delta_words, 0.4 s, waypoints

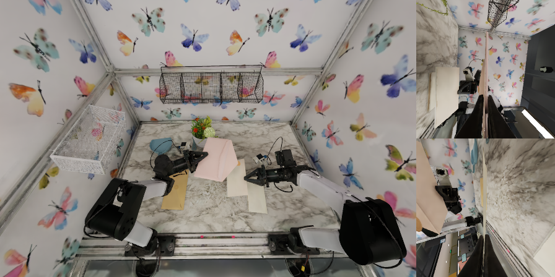R 181 653 295, -91 40 7, 40 91 -5, 1. L -16 567 366, 93 -10 36, -13 -99 6, 5. Camera 796, 0 77 63, 100 0 0

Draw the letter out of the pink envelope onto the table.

R left 50 down 38 away 23 tipaway 1 cw 1 tipright 5 close 1 L right 0 tipaway 0 close 5
